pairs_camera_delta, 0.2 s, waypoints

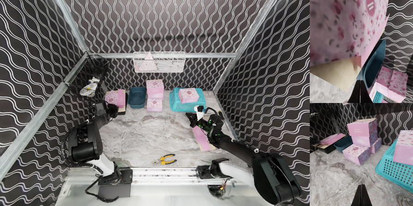R 229 81 737, -63 -46 62, 77 -36 52, 0. L -304 38 851, 17 -27 95, 17 -94 -30, 2. Camera 799, 0 -63 -78

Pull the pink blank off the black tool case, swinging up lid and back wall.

R: position x=+0 y=+0 z=+0 rotation rx=-0.1 ry=-0.1 rz=-0.1 | L: position x=+2 y=-1 z=+1 rotation rx=-1.0 ry=-1.2 rz=+1.5 grip=-2
